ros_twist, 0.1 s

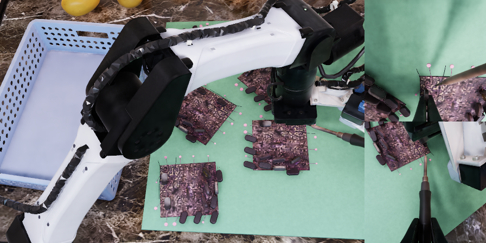R 193 -206 85, 41 30 -86, 84 -48 23, 15. L 277 -77 27, 1 -1 -100, -100 -2 -1, 4. Camera -121 -3 736, 48 14 -87, 7 -99 -12

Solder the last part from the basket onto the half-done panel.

right_twist: {linear: {x: 0.003, y: -0.001, z: -0.001}, angular: {x: 0.00, y: 0.00, z: 0.00}}
right_gripper: {position: 0.000}
left_twist: {linear: {x: 0.000, y: 0.000, z: 0.000}, angular: {x: 0.00, y: 0.00, z: 0.00}}
left_gripper: {position: 0.001}
